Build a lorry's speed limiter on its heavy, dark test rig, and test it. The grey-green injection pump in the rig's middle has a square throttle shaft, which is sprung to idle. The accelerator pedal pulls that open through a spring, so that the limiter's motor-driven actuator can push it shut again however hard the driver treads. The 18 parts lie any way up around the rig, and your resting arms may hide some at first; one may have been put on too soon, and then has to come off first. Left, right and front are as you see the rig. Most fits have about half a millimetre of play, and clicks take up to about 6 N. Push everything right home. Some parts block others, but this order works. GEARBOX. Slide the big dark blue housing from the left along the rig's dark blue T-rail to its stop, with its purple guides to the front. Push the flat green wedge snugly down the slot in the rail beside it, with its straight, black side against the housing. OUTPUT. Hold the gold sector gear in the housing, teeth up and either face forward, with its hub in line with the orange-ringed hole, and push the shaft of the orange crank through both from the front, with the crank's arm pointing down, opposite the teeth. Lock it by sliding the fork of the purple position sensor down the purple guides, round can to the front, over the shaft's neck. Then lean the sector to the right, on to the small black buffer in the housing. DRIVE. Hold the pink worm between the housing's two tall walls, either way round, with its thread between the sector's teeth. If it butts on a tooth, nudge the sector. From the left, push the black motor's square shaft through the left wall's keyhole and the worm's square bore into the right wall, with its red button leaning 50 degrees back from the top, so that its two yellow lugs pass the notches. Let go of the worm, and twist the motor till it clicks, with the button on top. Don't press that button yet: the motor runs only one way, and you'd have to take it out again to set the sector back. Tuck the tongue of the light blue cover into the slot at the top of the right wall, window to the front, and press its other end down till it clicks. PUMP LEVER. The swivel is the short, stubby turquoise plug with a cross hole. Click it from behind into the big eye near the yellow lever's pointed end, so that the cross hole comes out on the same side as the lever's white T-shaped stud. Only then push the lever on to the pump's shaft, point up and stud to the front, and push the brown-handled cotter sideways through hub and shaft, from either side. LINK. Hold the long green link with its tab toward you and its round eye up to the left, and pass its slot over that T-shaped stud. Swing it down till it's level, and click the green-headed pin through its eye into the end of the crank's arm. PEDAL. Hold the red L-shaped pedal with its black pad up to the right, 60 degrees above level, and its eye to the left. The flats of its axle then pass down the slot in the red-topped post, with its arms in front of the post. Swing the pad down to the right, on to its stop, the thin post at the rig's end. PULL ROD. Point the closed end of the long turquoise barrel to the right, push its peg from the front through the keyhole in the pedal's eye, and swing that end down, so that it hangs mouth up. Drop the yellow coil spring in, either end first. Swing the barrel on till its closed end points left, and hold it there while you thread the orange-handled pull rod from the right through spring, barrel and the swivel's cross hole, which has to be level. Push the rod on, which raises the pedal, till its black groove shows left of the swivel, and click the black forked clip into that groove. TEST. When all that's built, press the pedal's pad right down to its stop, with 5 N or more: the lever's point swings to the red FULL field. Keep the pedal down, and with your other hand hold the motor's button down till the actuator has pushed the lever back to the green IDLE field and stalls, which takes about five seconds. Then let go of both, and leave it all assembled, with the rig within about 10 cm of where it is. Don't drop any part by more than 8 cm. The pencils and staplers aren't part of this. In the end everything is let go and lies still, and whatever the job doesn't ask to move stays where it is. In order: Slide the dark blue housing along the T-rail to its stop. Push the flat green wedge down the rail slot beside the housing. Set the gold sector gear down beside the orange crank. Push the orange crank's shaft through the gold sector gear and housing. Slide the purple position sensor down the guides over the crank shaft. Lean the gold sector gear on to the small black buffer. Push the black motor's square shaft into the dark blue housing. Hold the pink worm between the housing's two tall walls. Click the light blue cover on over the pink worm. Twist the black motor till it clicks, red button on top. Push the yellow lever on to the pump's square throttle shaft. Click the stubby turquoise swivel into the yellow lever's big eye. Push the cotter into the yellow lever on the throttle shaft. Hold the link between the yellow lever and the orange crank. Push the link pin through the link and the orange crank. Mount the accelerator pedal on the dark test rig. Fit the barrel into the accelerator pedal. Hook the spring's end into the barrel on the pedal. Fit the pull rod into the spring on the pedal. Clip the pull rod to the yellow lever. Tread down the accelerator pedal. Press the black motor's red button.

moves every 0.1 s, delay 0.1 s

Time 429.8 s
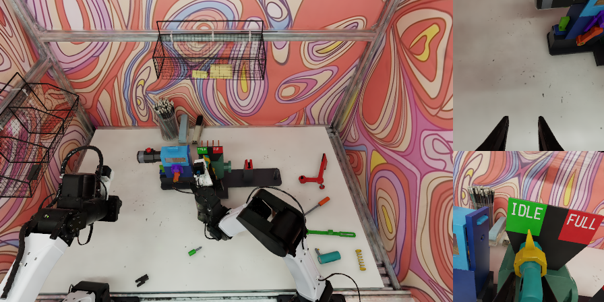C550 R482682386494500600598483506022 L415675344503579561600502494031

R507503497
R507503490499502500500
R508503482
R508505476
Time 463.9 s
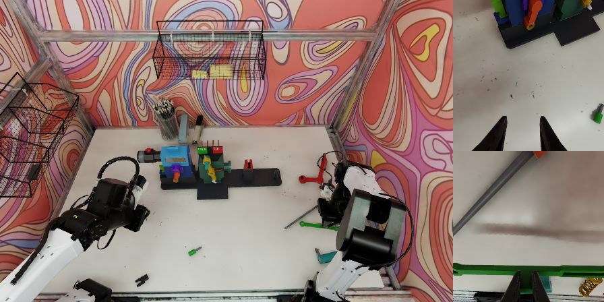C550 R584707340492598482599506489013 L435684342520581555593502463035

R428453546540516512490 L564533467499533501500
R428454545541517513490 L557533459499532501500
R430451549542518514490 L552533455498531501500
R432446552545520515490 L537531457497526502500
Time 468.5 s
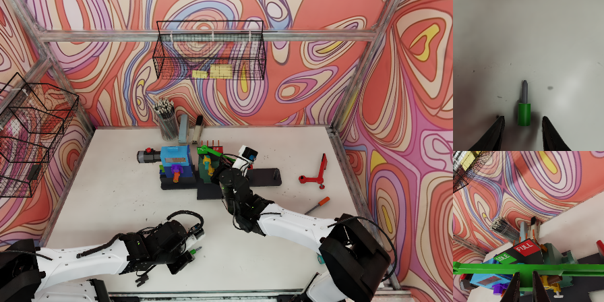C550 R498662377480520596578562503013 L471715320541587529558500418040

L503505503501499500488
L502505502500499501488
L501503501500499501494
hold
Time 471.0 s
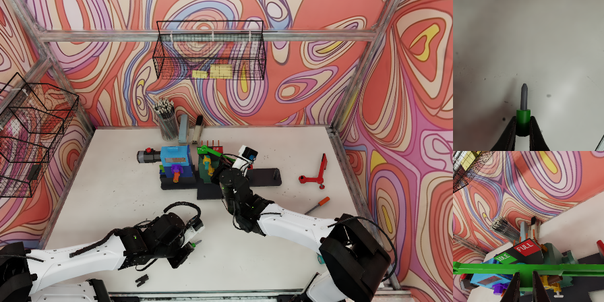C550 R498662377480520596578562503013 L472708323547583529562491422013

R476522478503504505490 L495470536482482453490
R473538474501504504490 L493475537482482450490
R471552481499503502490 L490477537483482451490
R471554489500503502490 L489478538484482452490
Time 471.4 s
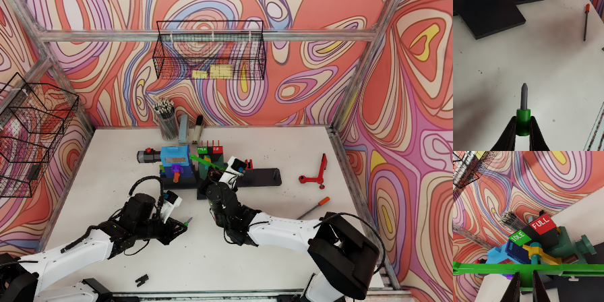C550 R487667368477517596575565507013 L465702338569564534571452448013

R475553505500503501490 L490480533486484458490
R478552515500503500490 L491482528488486463490
R484540522500503500490 L494483521492489469490
R488528524501503501490 L495485516494491474490
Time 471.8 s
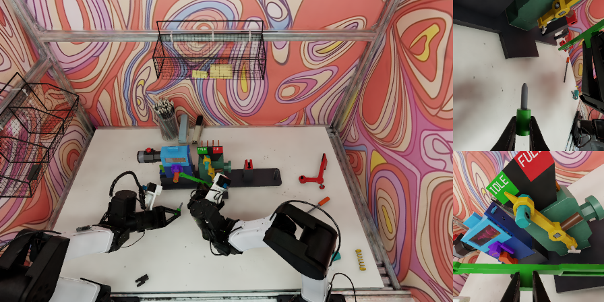C550 R478686368477521595578562505013 L459703350579544543556421477013

R494514522 L495485513496492478490
R500509522501502501490 L495484514497493480490
R503507519 L494486512497493481490
R503506516 L494489511496493482490
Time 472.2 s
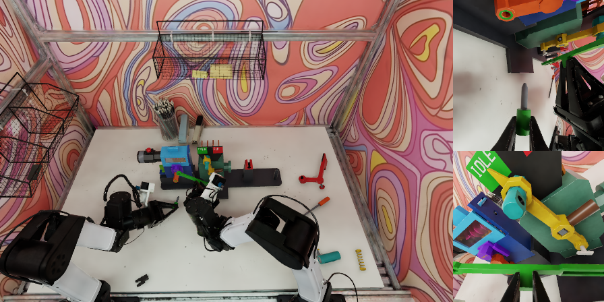C550 R475690373477520595577564505013 L457702356581532550541409491013

R502508511 L494495505495495486490
R502510508 L495500502495496489490
R502510506500501497490 L497498499498499493490
R502510506500502497490 L499498496500501495490
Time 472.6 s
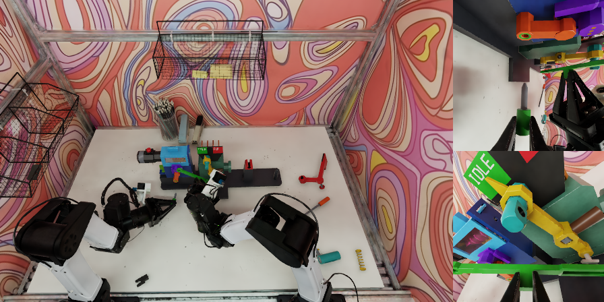C550 R474689375477519595576565505013 L455703359580526554530405502013

R503510506500502497490 L500495495502502497490
R503510506500502497490 L500496495502502498490
R504509505500502497490 L500498494
R504504504 L500498494
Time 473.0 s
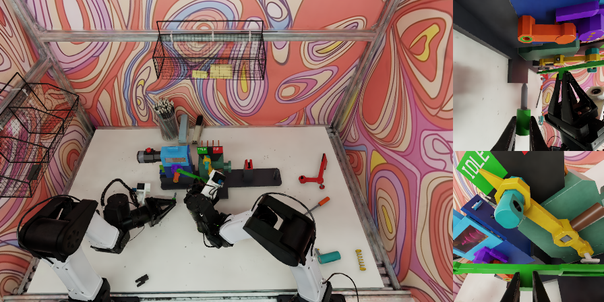C550 R474691375477520595577564505013 L455703359580524555528404502013

R502500502 L500499495
R501498501 L500499497
hold
hold
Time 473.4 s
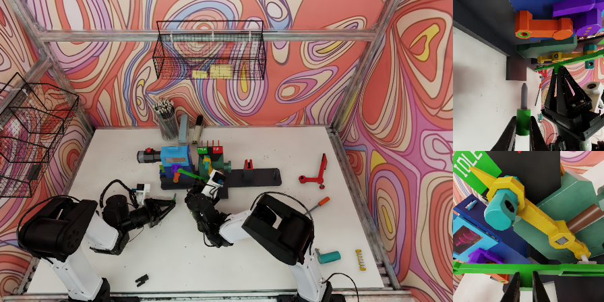C550 R475692376478520596578563504013 L455702358581523554527404501013

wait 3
R500501500
R500500501
R500500503501501500490
R500500504
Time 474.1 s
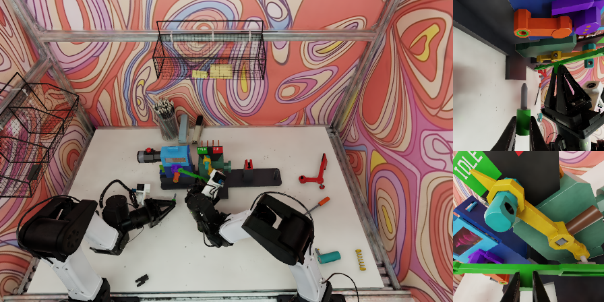C550 R475691376479519596578563504013 L455702358581523553527404500013

R500501504
R501501503
R501499502
hold
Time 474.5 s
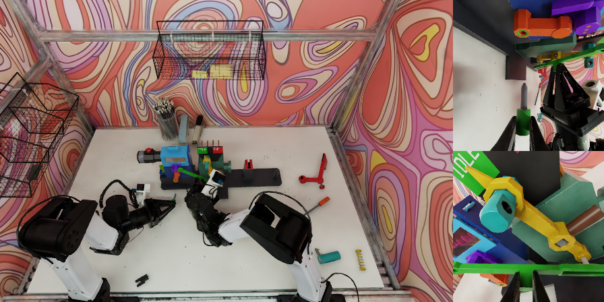C550 R475692377480519596578563504013 L455702358581523553527404500013

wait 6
R499500501
R499500502
R499500504
R500501504
R500502504
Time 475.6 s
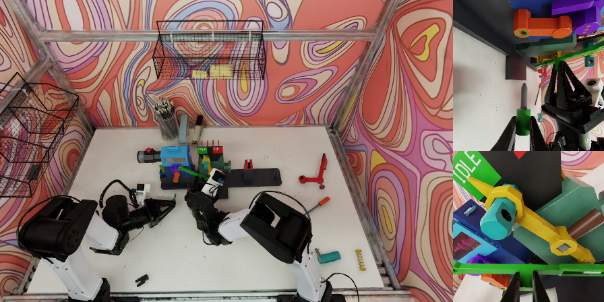C550 R475691378480518596577563504013 L455702358581523553527404500013

R500502504
R499502503
R499502502
R499502501
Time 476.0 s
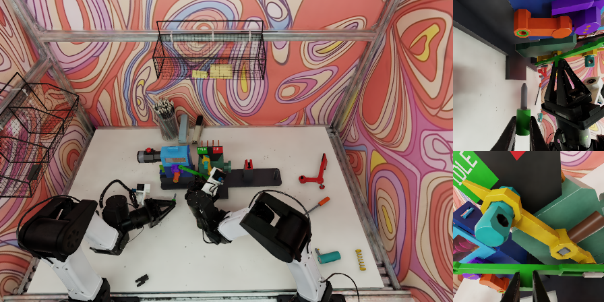C550 R475691379481518596577564504013 L455702358581523553527404500013

R499502500
R499502500
R499502500
R499502500
R500502500
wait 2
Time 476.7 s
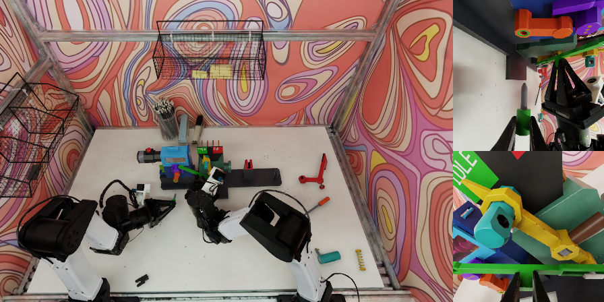C550 R475691380480518596577563504013 L455702358581523553527404500013

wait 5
R499504499500500493490
R499506498501501487490
R497508498502501483490
R496507498503501481490 L499500501
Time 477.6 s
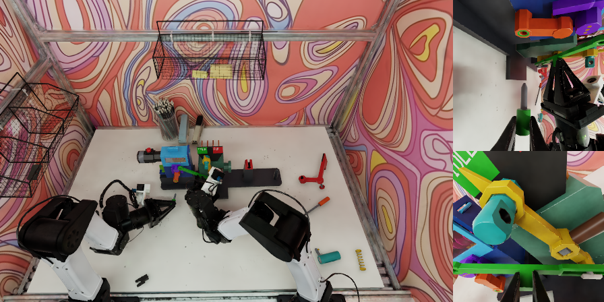C550 R475693380480520596581558505013 L455702358581523553527404500013

R497506499503501480490 L500499503500498500490
R496506499503501480490 L500499506501497500490
R496506498503500480490 L500498509501496500490
R495506497504499480490 L500497511502495499490
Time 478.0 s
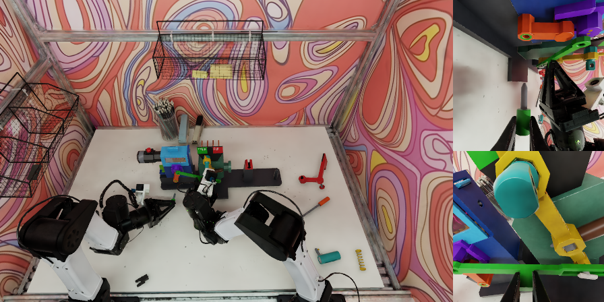C550 R474696380483521596590544506013 L454703358580524555528404501013

R495506497503499480490 L500494514503494499490
R496506496503499480490 L501492515504494499490
R497507497503499480490 L503490516505495499490
R497507497502500480490 L504490516505496498490
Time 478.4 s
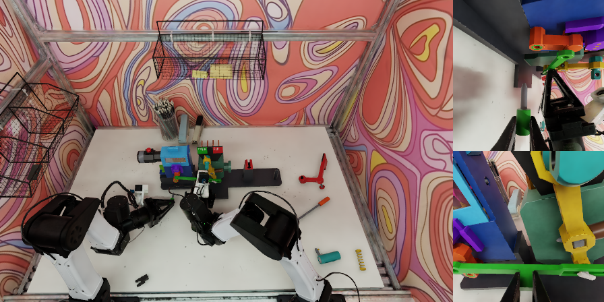C550 R473699379486522597597522509013 L453705361576526559529404505013

R498508497502501481490 L504491515504497498490
R499508498501503482490 L504491513503498498490
R497505500501504488490 L504490512504499498490
R494502501501505494490 L504491512503500498490
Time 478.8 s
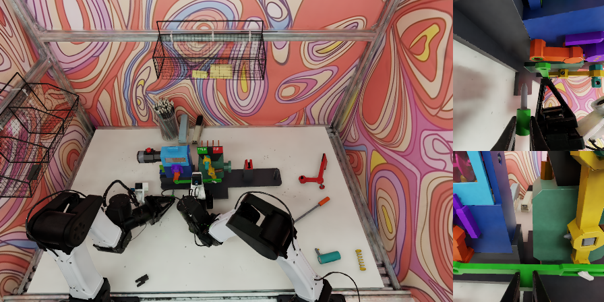C550 R473702379491523597600504508013 L453705364574525562529404505013

R494500500501503497490 L504492511503501498490
R495499499 L504491511503501498490
R497498499 L504492510503501499490
R497498499 L504492508
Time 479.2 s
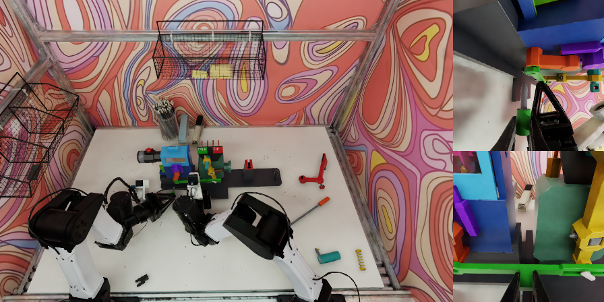C550 R472703380495523597600499505013 L453704367574524563528404504013

R497498499 L503493506
R497498499 L503495504
R497498499 L504495503
R497498499 L504495502
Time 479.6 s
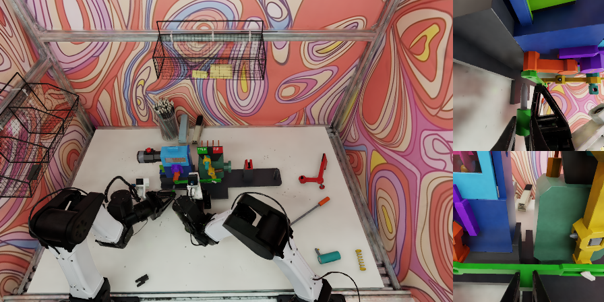C550 R472703380495523597600498505013 L453704368574524563528404503013

R498498499 L504494502
R498498499 L504494503
L503495502
L502496501
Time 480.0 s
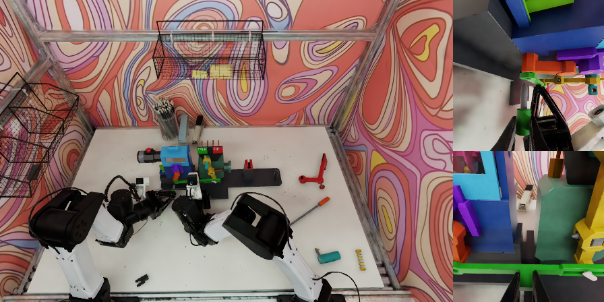C550 R472703380495523597600499505013 L453703369574523563528404502013

L502498499
L501498499
L501498499
L501498499
L501498500
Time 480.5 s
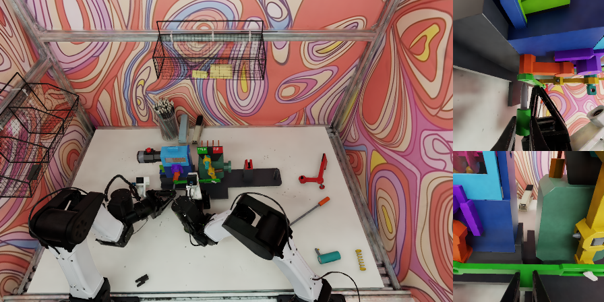C550 R471703379495523597600499505013 L453703369574523563528404502013

hold
hold
R500500500
R499500499499500501490 L501499501
R498499499 L501499501
R498499500 L502498502
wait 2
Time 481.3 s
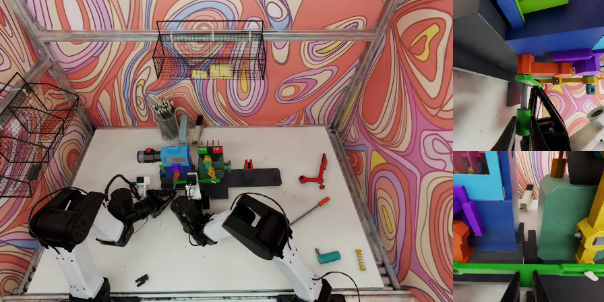C550 R471703379495523597600499505013 L454702369575522563528404502013

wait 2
L499501500
R500499499
R500499499 L499500501
R500498499 L499501502
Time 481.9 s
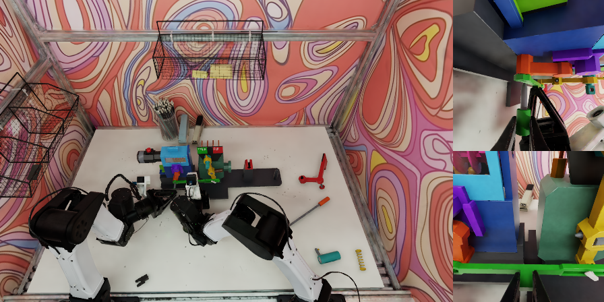C550 R471703379495524597600499505013 L454702369575522562527404502013

L499501503
L499501504
L499502504
L499502504
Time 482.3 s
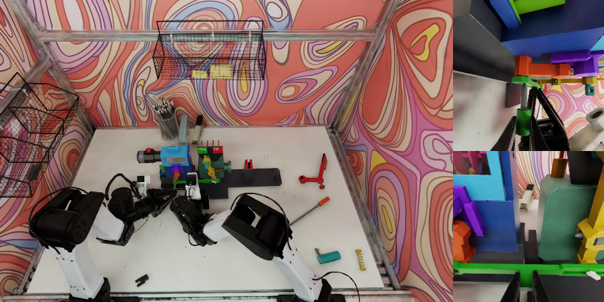C550 R471703379495524597600499505013 L454702370575522562527404501013

L499502504
L498502504
L498502504
L498502504
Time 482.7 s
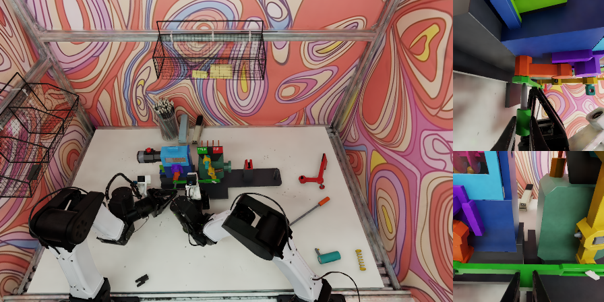C550 R471703379496524597600499505013 L454702370575522562527404502013

L498502504
L498502504
L498502503
R498499499 L499501502
hold
